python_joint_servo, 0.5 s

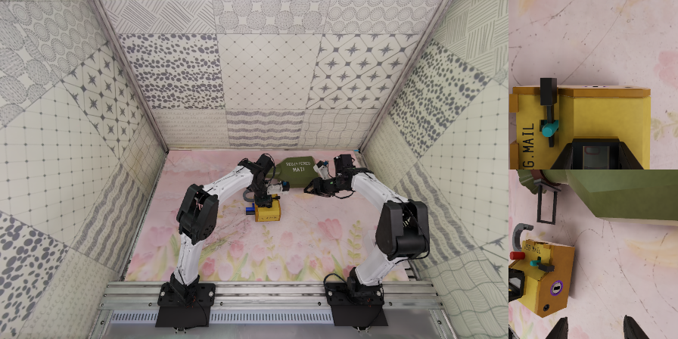R joints 3 98 71 -43 -36 4, 369 -185 126, 25 60 -76, 17 -80 -58, 43. L joints -36 119 100 -58 18 47, 330 -4 99, -4 -39 -92, -100 -6 6, 34. Camera -128 62 882, 63 0 -77, 0 -100 0
right.servo_j([0.061, 1.710, 1.246, -0.749, -0.623, 0.074])
right.gripper.move(0.043)
left.servo_j([-0.636, 2.071, 1.739, -1.016, 0.321, 0.825])
left.gripper.move(0.034)

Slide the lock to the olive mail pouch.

right.gripper.move(0.042)
left.servo_j([-0.637, 2.063, 1.734, -0.956, 0.278, 0.823])
left.gripper.move(0.000)
